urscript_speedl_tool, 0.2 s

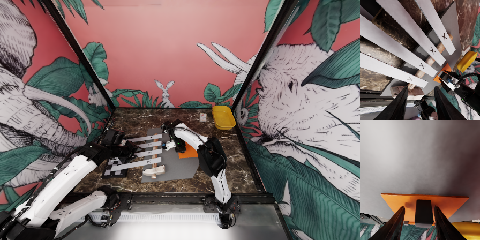R 23 716 341, 24 97 -1, -10 3 99, 50. L -238 630 272, 42 85 32, 52 -52 68, 46. Camera 796, 1 77 64, 100 -1 0

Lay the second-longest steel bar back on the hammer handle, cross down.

speedl(in_tool([-0.016, -0.004, -0.116, -0.01, -0.01, -0.01]), a=5) # right
rq_move(59) # right
speedl(in_tool([0.025, -0.035, 0.010, 0.15, 0.02, -0.57]), a=5) # left
rq_move(122) # left
